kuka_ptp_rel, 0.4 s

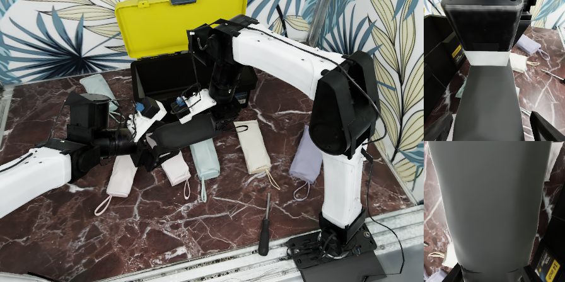R joints 28 112 103 -78 -12 -77, 324 -92 151, -6 20 -98, 97 25 -1, 52. L joints -27 85 47 0 40 26, 291 28 163, 22 -85 -47, -97 -26 2, 86. Camera -104 8 722, 54 -12 -83, -23 -97 0

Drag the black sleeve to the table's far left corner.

R: PTP_REL {A1 0.00, A2 0.00, A3 0.00, A4 0.00, A5 0.12, A6 0.00}
R: GRIP(11.8)
L: PTP_REL {A1 0.05, A2 -0.09, A3 -0.37, A4 0.51, A5 0.00, A6 -0.12}
L: GRIP(68.1)
